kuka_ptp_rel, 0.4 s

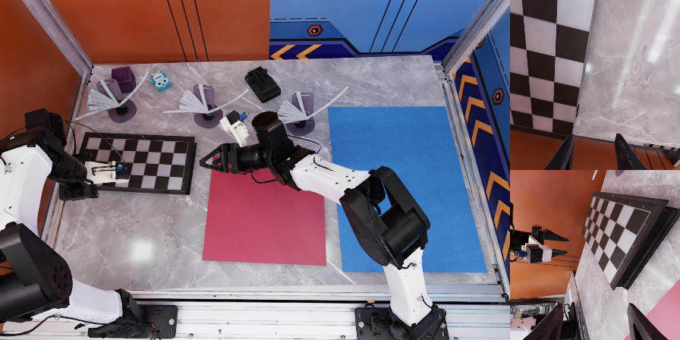R joints 38 127 80 16 -47 49, 357 133 117, 0 94 -33, 32 -32 -89, 60. L joints 21 96 75 -65 0 101, 296 416 113, 7 2 -100, -98 -16 -7, 39. Camera 18 4 863, 40 3 -92, 1 -100 -2

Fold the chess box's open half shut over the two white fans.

R: PTP_REL {A1 0.00, A2 0.00, A3 0.00, A4 0.38, A5 0.00, A6 0.08}
R: GRIP(59.7)
L: PTP_REL {A1 0.02, A2 0.04, A3 0.02, A4 0.06, A5 0.00, A6 0.01}
L: GRIP(40.0)
